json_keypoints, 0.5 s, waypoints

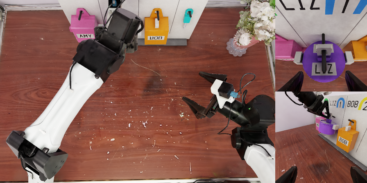R 334 -181 202, 58 80 -10, 81 -59 -1, 89. L 505 50 232, 71 -1 -71, -2 -100 -1, 71. Camera 159 2 859, 24 -1 -97, -2 -100 1
{"right": {"points": [263.5, -277.6, 214.5, 289.4, -148.8, 203.0, 377.9, -213.3, 201.8]}, "left": {"points": [419.7, 50.6, 316.7, 503.9, 4.2, 231.6, 505.7, 95.5, 232.5]}}

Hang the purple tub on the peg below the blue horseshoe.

{"right": {"points": [262.9, -277.6, 213.5, 288.6, -148.6, 202.0, 377.4, -213.2, 200.8]}, "left": {"points": [360.7, 79.2, 333.0, 447.0, 23.8, 249.7, 447.8, 134.3, 250.4]}}
